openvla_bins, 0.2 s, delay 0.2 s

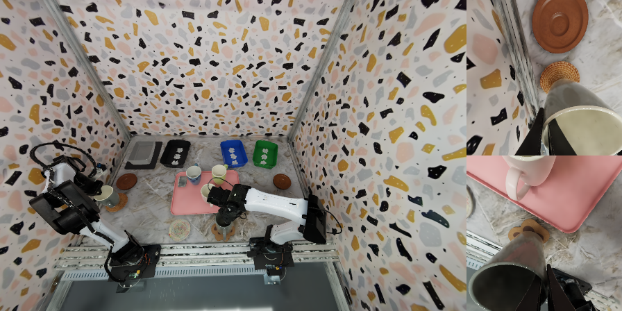R -11 268 775, -9 51 86, 82 -45 35, 7. L -651 180 821, -7 54 84, 99 15 -1, 6. Camera 891, 5 -64 -76

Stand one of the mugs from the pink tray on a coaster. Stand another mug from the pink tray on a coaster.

128 128 128 128 128 128 0 128 128 128 128 128 128 0
